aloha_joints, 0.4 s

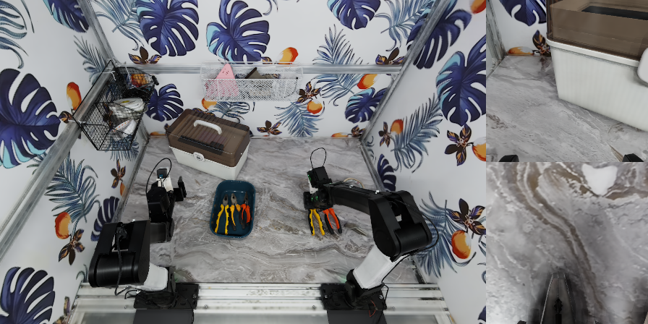R joints 16 98 51 -23 8 13, 344 -232 19, 36 -3 -93, 1 -100 4, 40. L joints 6 83 18 53 0 0, 379 338 134, 97 9 -23, 10 -100 0, 63. Camera -134 61 882, 63 0 -78, 0 -100 1
[0.099, 1.449, 0.306, 0.920, -0.005, -0.006, 0.67, 0.275, 1.711, 0.889, -0.394, 0.133, 0.235, 0.43]

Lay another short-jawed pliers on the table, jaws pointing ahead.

[0.099, 1.449, 0.306, 0.920, -0.005, -0.006, 0.68, 0.431, 1.673, 1.100, -0.665, 0.158, 0.418, 0.34]
